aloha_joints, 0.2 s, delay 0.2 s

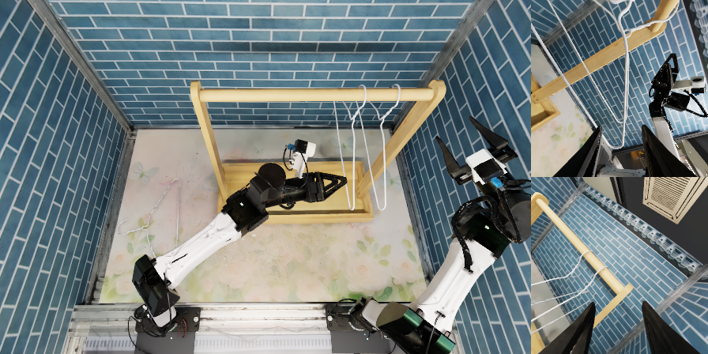R joints -40 80 91 32 -70 -5, 329 -385 570, 81 53 24, 24 -68 70, 59. L joints -50 106 103 1 26 -63, 300 -180 408, 23 -97 -3, -43 -13 89, 52. Camera 0 0 1038, 44 -1 -90, -1 -100 1
[-0.877, 1.849, 1.796, 0.013, 0.448, -1.094, 0.56, -0.706, 1.393, 1.586, 0.556, -1.216, -0.083, 0.63]

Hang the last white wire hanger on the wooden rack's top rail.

[-0.795, 1.628, 1.587, -0.144, 0.489, -1.024, 0.58, -0.706, 1.393, 1.586, 0.556, -1.216, -0.083, 0.62]
